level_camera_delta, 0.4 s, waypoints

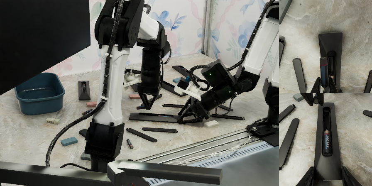R 150 625 1227, -78 62 9, 12 0 99, 43. L 38 577 1224, -3 100 6, 19 -6 98, 9. Camera 639, 1 40 92, 100 -1 0

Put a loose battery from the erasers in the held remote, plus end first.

R500500500500500500489 L527506513497494493491
